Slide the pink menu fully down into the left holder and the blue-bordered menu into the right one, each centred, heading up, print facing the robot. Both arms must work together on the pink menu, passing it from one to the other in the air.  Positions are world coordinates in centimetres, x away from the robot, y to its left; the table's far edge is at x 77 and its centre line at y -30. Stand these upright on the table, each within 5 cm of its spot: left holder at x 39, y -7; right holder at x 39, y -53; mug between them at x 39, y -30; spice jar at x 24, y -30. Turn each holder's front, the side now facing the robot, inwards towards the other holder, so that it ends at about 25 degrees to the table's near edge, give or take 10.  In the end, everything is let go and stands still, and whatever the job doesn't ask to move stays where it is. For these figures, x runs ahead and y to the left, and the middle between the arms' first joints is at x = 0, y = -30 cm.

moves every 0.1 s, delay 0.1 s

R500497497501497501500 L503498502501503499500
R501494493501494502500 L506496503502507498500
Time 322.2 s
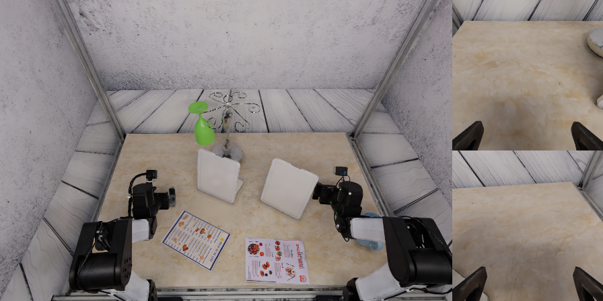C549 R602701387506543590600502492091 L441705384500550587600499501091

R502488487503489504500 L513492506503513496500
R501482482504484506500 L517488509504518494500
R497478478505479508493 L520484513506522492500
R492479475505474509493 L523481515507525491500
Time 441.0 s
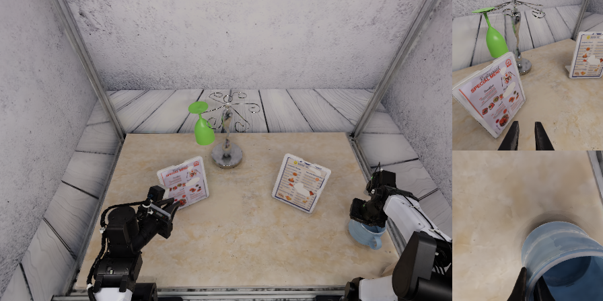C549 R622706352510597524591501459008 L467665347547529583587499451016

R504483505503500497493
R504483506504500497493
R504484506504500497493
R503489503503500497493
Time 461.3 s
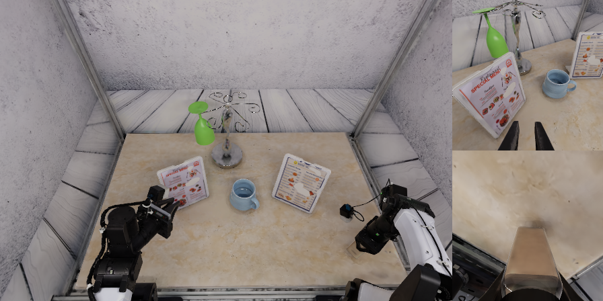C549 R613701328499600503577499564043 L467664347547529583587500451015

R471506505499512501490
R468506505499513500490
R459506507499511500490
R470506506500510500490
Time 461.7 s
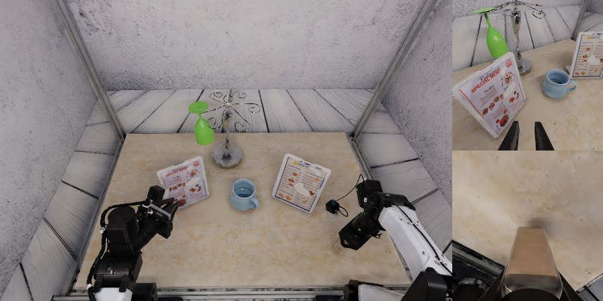C549 R602701331498600503580500560043 L467664347547529583587500451015

R472506507500512499490
R469506509500512499490
R459506511501511499490
R470504513502511499490
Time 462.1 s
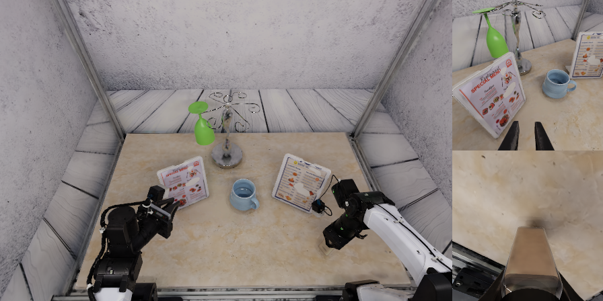C549 R590702330498600500583502556043 L467664347547529583587500451015

R470502516504512499490
R467501518504512499490
R458502518504510499490
R467502517504509499490
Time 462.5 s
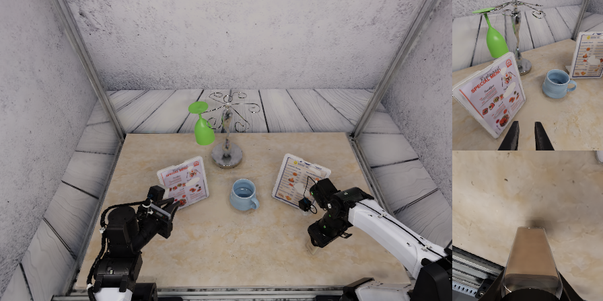C549 R579702332498600500586502550043 L467664347547529583587500451015

R468502517504510499490
R465502517504510499490
R457503518504509500490
R466503517504508500490
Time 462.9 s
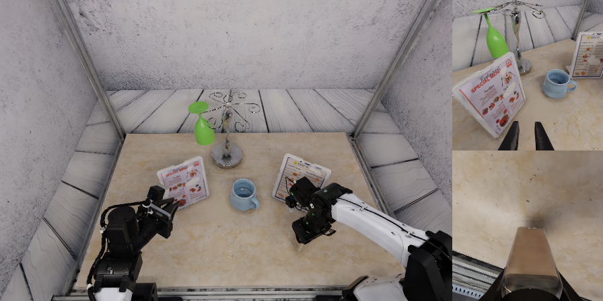C549 R567702334499600500589501546043 L467664347547529583587500451015

R467503518504509500490
R464503518504509500490
R455504518504507499490
R465504515504506499490
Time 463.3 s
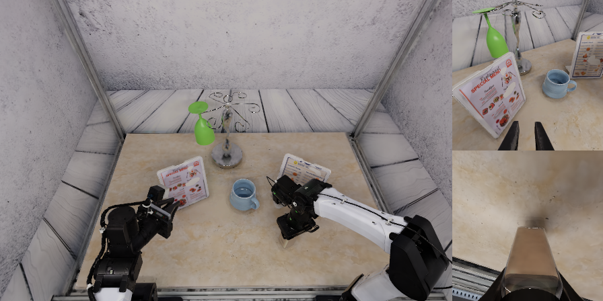C549 R556702337498600500591502541043 L467664347547529583587500451015

R466505516504507499490
R465504517504508499490
R458505518504507499490
R467505514504505499490
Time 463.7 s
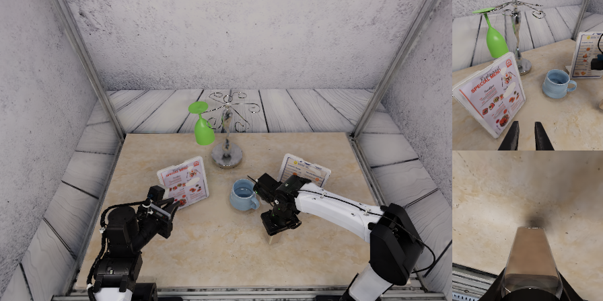C549 R544702340498600501593502536043 L467664347547529583587500451015

R468506513503506498490
R469506513503507498490
R465506515503506498490
R470507512503505498490
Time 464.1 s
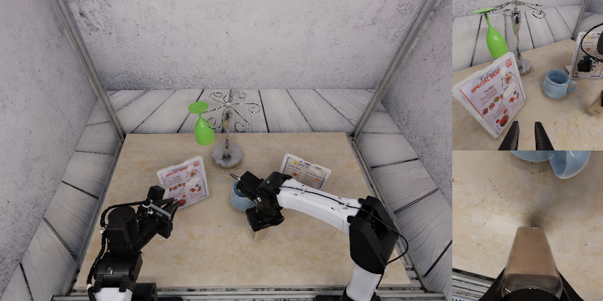C549 R532702343497600502595502532043 L467664347547529583587500451015

R478510510502504497490
R484512508502504497490
R487514508502503497490
R489513507502503497490
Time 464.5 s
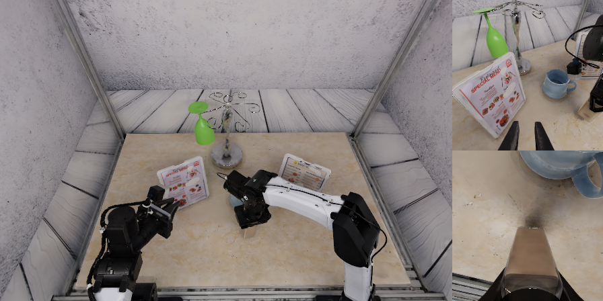C549 R524703345497600502596503529043 L467664347547529583587500451015

R492511507503502497490
R495511506503501497490
R497513505503501497490
R497516506503501498490
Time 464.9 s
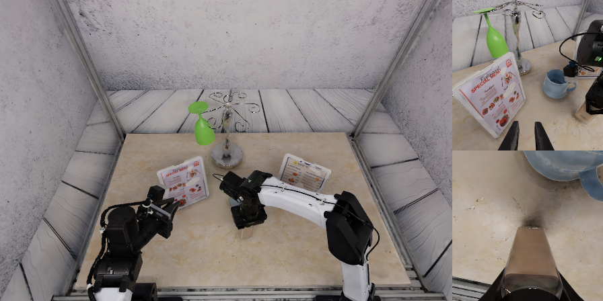C549 R522704345497600501596502527043 L467664347547529583587500451015

R497518506503500498490
R497518507504500498490
R498518506503500498490
R499517505503500497490
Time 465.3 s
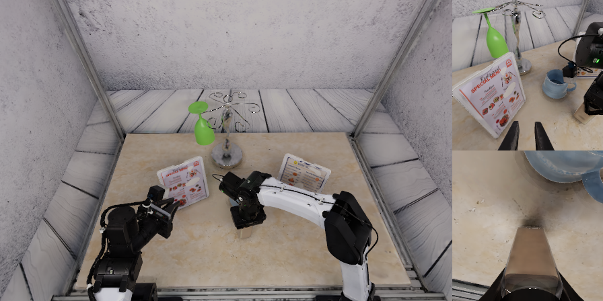C549 R521705345497600502596502527043 L467664347547529583587500451015

R499515504503500497490
R499514504503500497490
R500514504503500497490
R500514505503500497490
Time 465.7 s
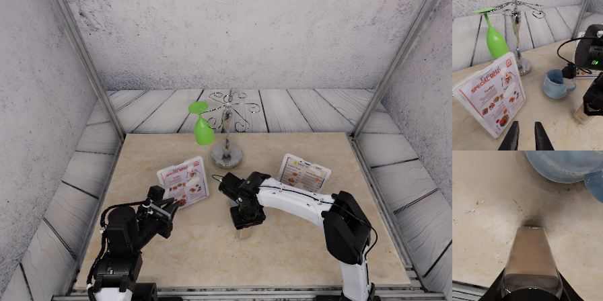C549 R521706345497600502596502527043 L467664347547529583587500451015

R501512504502500497490
R500507503
R500505502
R501504502501500499514
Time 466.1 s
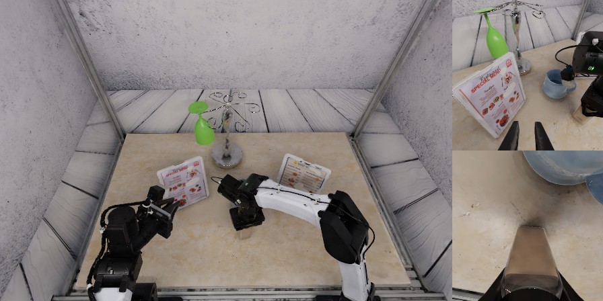C549 R521708346499600503596500527043 L467664347547529583587500451015

R501504502501500499507
R501498501501500499522
R501489499500500499514
R501473498499500500513
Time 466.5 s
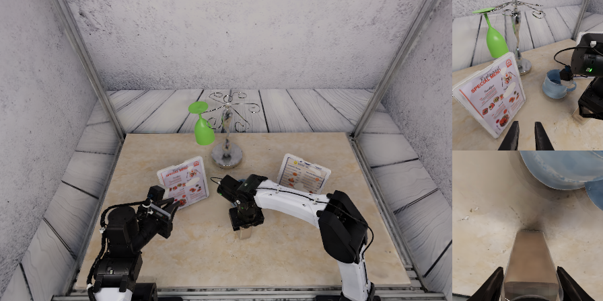C549 R521709347500600505596499527060 L467664347547529583587500451015

R500458499499500500505
R503449497501500501506
R510448493502500501500
R526449483506500501500
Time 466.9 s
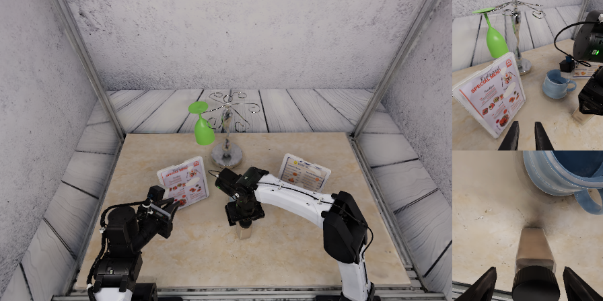C549 R520700348499600507596499527071 L467664347547529583587500451015

R536442478512500504500
R543440475518500506500
R544444475520500507500
R534457483518500506500
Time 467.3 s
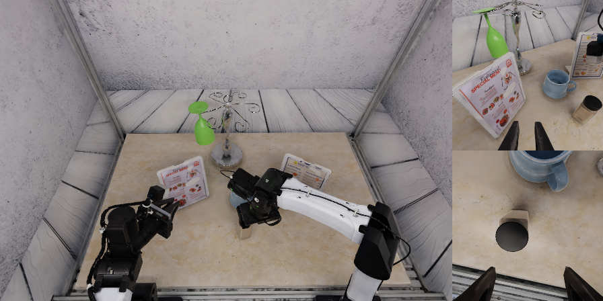C549 R530686341497598517596498528072 L467664347547529583587500451015

R526469490514501505500
R513481498509501503500
R506489501506501502500
R502492501504501503500
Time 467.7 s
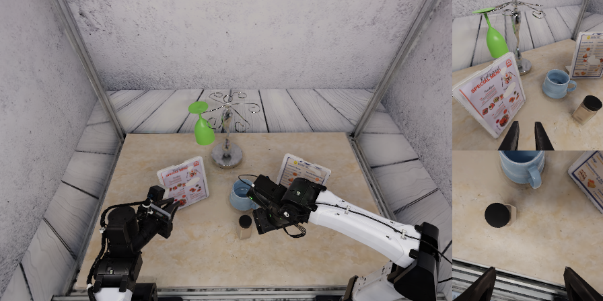C549 R538678337495595529596497528072 L467664347547529583587500451015

R501493500502501503500
R501492500502500503500
R500490500502500504500
R500490500502500504500
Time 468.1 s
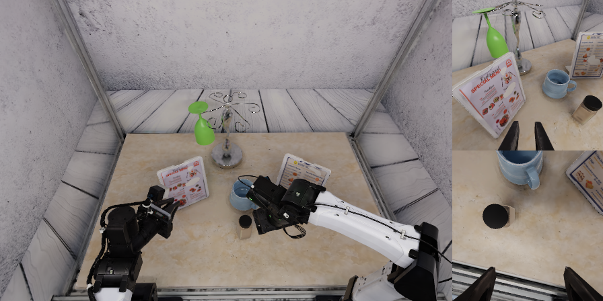C549 R538679337495595530596496527072 L467664347547529583587500451015

R500492500502500503500
R500496500
hold
hold
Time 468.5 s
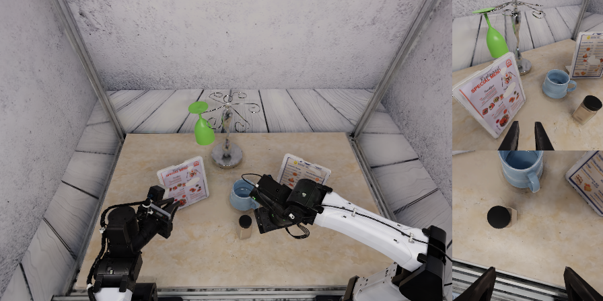C549 R539676337492594532596499527072 L467664347547529583587500451015

hold
hold
hold
hold
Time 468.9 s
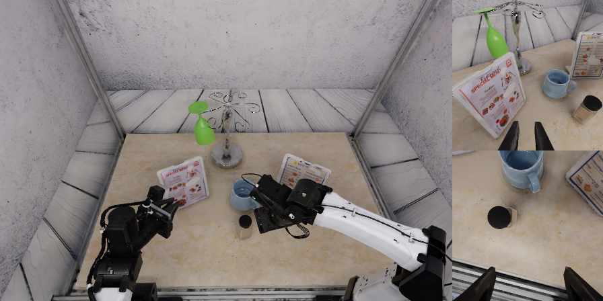C549 R538676337492594532596499527072 L467664347547529583587500451015

hold
hold
hold
hold
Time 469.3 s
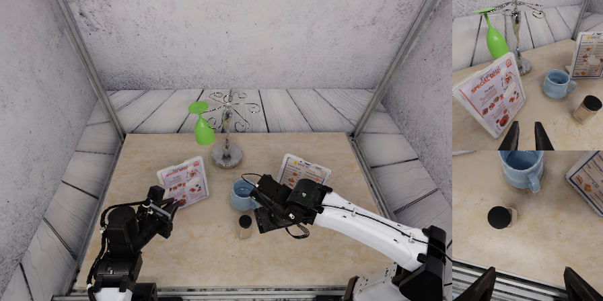C549 R538676337492594532596499527072 L467664347547529583587500451015

hold
hold
hold
hold
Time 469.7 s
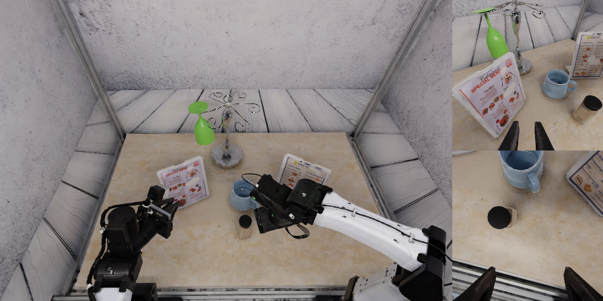C549 R538676337492594532596499527072 L467664347547529583587500451015

done
